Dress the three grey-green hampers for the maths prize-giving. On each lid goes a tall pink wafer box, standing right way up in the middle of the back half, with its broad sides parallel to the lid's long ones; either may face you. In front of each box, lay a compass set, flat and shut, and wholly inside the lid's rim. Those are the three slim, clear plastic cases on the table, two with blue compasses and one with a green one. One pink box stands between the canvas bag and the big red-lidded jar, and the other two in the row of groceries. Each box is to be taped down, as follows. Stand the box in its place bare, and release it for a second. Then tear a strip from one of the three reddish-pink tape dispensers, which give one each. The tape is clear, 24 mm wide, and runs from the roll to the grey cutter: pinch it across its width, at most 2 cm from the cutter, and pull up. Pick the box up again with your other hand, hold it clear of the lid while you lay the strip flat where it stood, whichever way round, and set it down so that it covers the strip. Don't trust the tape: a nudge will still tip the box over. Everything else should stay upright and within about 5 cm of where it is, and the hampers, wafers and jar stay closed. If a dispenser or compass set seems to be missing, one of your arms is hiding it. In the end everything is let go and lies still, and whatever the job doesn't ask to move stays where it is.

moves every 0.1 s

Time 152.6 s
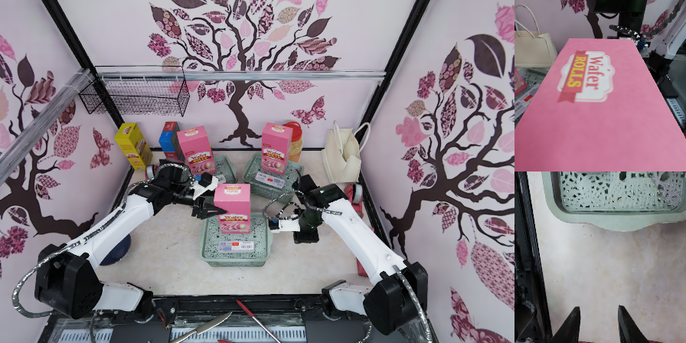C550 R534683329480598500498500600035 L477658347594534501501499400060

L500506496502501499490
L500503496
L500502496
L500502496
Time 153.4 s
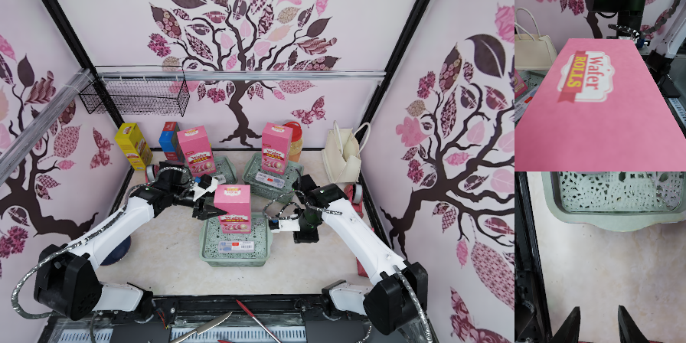C550 R534683329480598500498499600035 L477659347595533501501501400062

L500502497500500501532
L499502498499500501527
hold
hold
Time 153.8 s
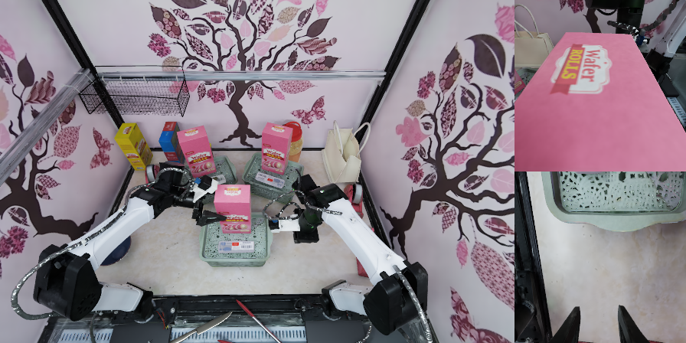C550 R534683329480598500498499600035 L477660346594533500501499400091

L500498500
L500497501
L490495495500502500500
L481494488499504500500
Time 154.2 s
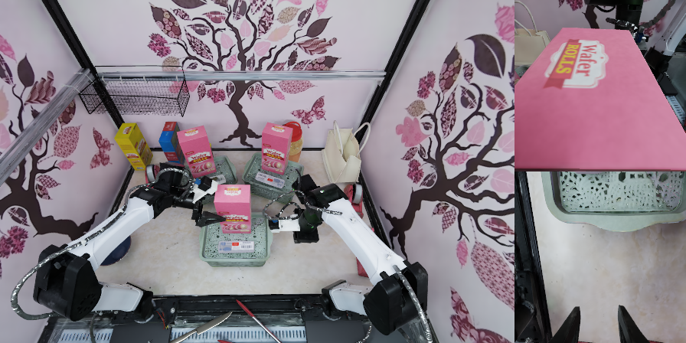C550 R534683329480598500498499600035 L476661345594534500500499400091

L471488489499503499500
L466482492499503498500
L476485492499503497500
L480488493498500497500
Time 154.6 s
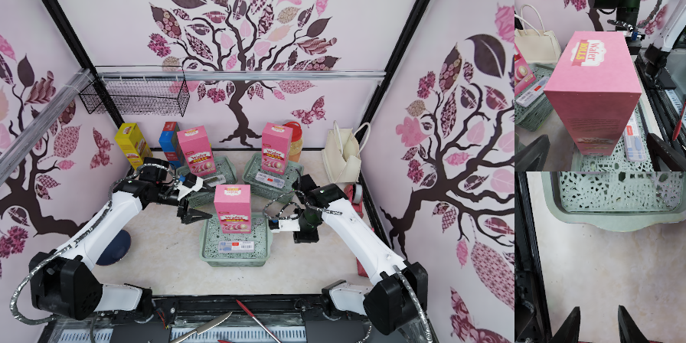C550 R534683329480598500498499600035 L466656345593536502502501400091

L482494494496497497500
L485494497497497497500
L486493494498494497500
L489495490498494497500
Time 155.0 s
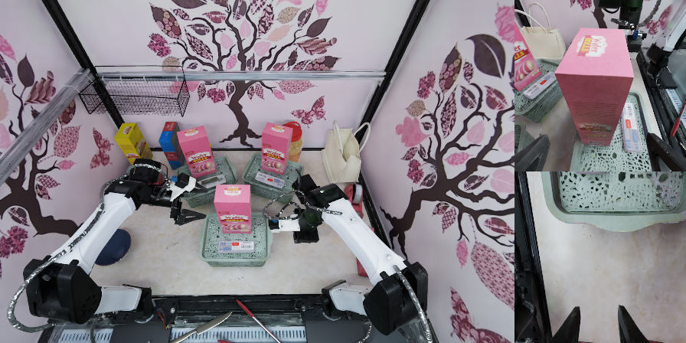C550 R534683329480598500498499600035 L461655344593536507507501400091

L489497489498492497500
L490498494498493497500
L492500497497494498500
L493502499497495498500
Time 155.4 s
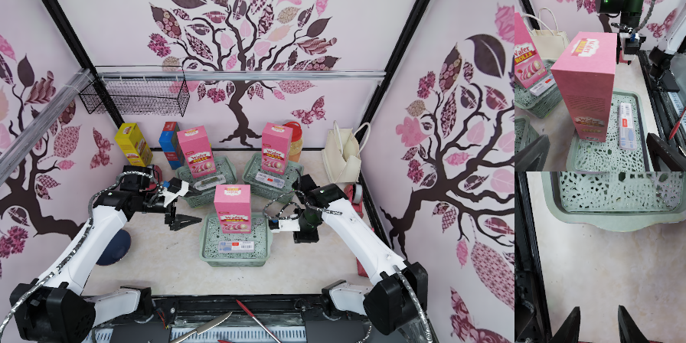C550 R534683329480598500498499600035 L458654341593534513513503401091

L493504497497496498500
L493504496497496499500
L494503496497496499500
L496503498497497499500
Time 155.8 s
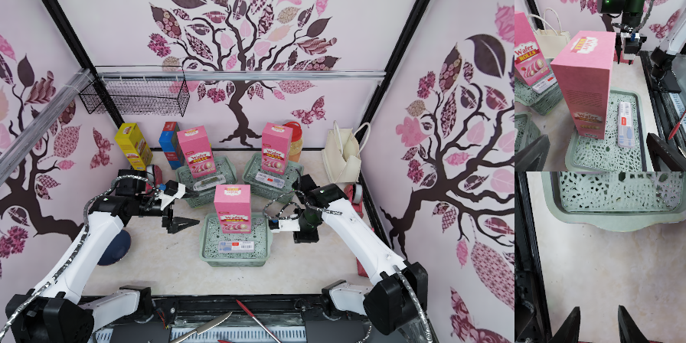C550 R534683329480598500498499600035 L456654339593534516516503401091

L498504500497498499500
L498504502497498499500
L498504503497499499500
L498504503497499499500
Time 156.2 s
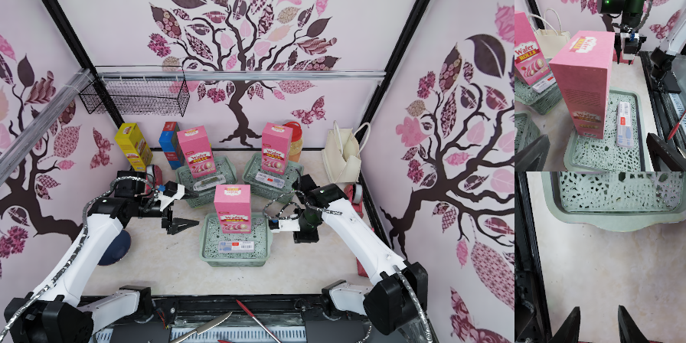C550 R534683329480598500498499600035 L456654339593534517517503401091

L498503503497499499500
L499503502497499499500
L500503501497500499500
L501503501
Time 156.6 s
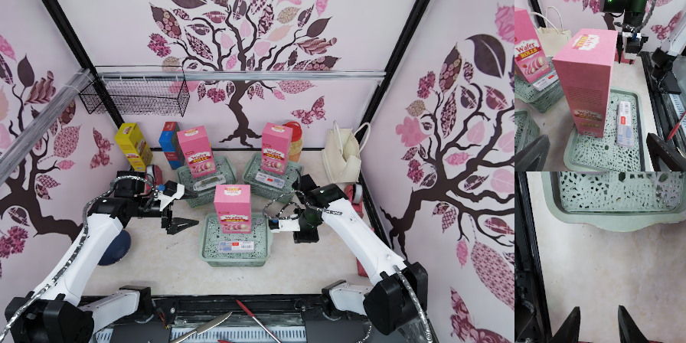C550 R534683329480598500498499600035 L455654339592534517518501402091

hold
hold
hold
hold
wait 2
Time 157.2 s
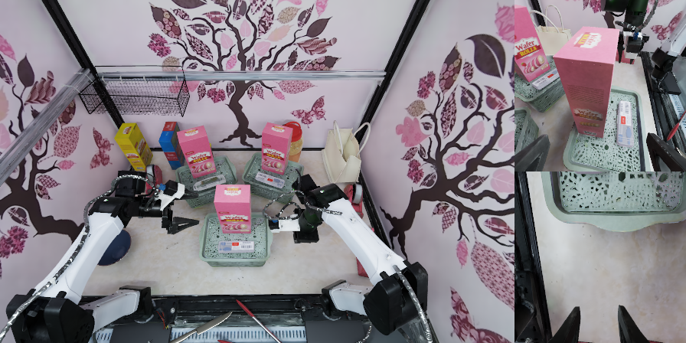C550 R534683329480598500498499600035 L456655340593534517518500402091

R500500500500500500540
R500500500500500500540
R500500500500500500536
R500500500500500500516
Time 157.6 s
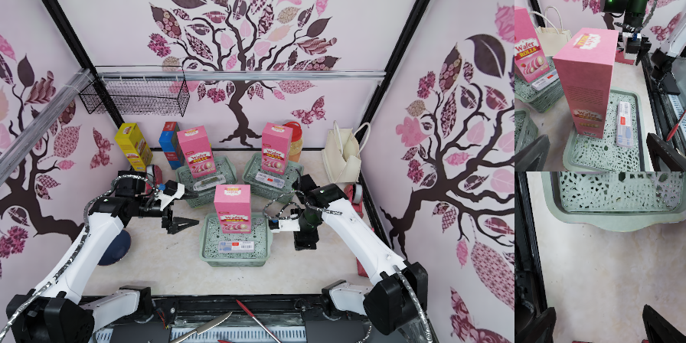C550 R534683329480598500498499600086 L456654340593533517518500402091

R500500500500500500508
hold
hold
hold
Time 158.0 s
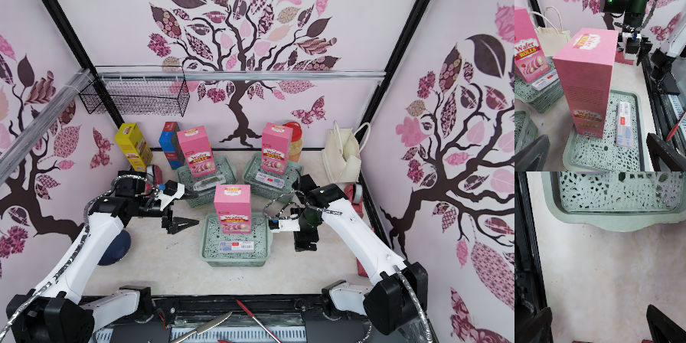C550 R534683329480598500498499600090 L456654340593533517518500402091

hold
hold
hold
hold
